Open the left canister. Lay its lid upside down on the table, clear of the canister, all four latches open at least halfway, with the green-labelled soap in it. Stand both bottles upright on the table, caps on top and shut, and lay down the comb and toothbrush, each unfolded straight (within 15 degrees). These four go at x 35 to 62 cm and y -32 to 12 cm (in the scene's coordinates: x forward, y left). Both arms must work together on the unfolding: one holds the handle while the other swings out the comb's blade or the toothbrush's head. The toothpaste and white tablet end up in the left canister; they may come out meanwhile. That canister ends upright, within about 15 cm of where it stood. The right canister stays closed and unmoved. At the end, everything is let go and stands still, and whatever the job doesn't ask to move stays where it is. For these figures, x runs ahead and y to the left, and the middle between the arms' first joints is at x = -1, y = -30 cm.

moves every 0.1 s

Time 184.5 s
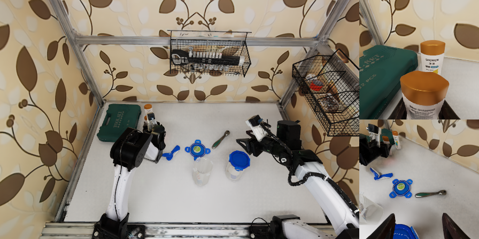C550 R566662365446551567578500563061 L461701417463519591593505536041

L492479502509497499490
L496480502509498498490
L500483501507499498490
L501487501506500498490
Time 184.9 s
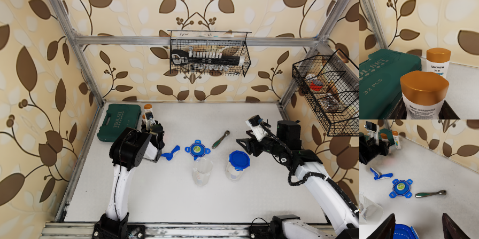C550 R566662365446551567578500563061 L458698418461515591592503539041

L501490501504500498490
L501493500
L501496500
L501497500
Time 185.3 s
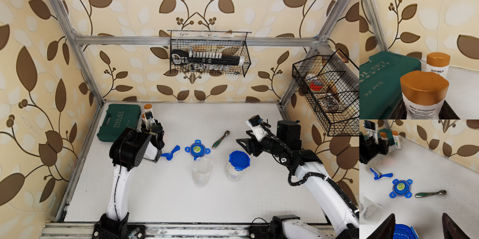C550 R566662365446551567578500563061 L458697418461513591592502539041

L501498500
L501498500
L501498500
L501498500
L501498500
L501498500
L501498500
L501498500
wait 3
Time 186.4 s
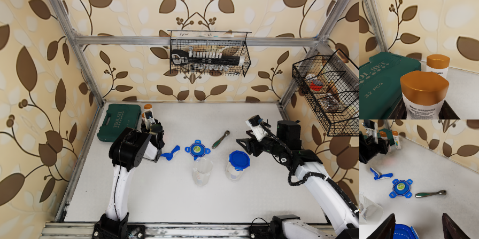C550 R566662365446551567578500563061 L458696418461513591592501540041

hold
hold
L500503500
L500505500501500500490
L500509500
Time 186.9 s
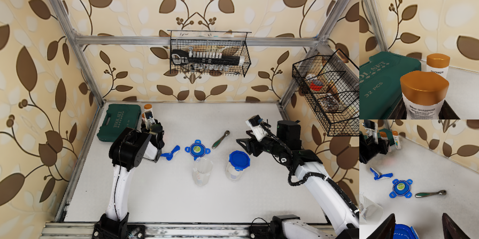C550 R566662365446551567578500563061 L458696418461513591592501540041

L500512500
L500516500
L500518500
L500522500
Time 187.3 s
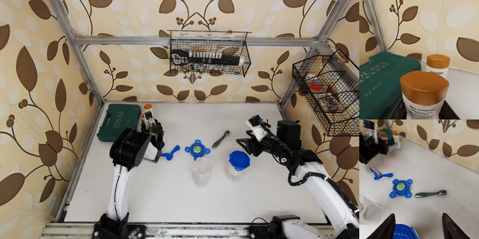C550 R566662365446551567578500563061 L458696418461512591592500540041

L500521500
L500518500
L501517500
L500516501
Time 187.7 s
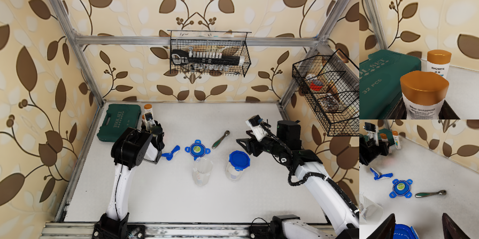C550 R566662365446551567578500563061 L458698418461512591592500540041

L500515501
L500514501
L501512501
L501512501
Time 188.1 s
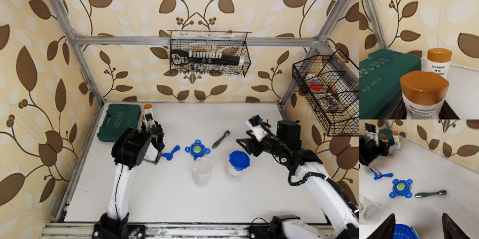C550 R566662365446551567578500563061 L458699418461512591592500540041

L500512501
L500510501
L501505501
L501505501
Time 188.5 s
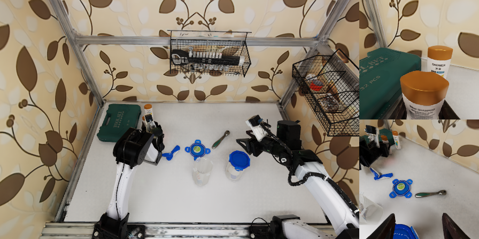C550 R566662365446551567578500563061 L458701418461511591592499540041

L500505500498500502490
L500505500497500502490
L500505499497500502490
L500505499497500502490
L500505499497500502490
L499505499
L499505499
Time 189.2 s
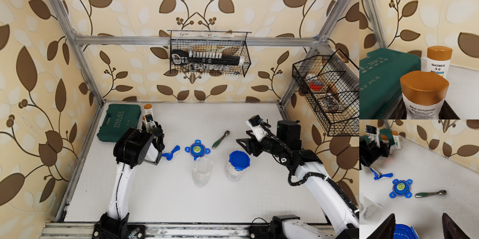C550 R566662365446551567578500563061 L458701418461511591592500540041

L499505499
L500504499498500501508
L500503499
L500503499
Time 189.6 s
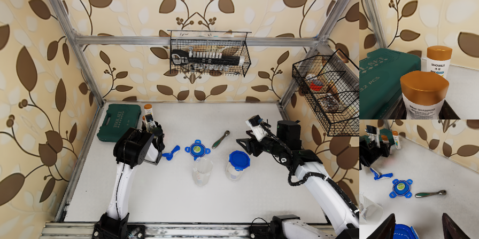C550 R566662365446551567578500563061 L458701418461511591592500540041

L499503499
L499503499498500500514
L499503499498500500506
hold
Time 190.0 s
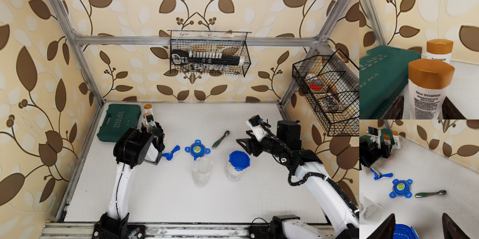C550 R566662365446551567578500563061 L458703418460514591592504539049

L500494500503500499500
L500492500504500498500
L500492500504500498500
L500492500504500498500
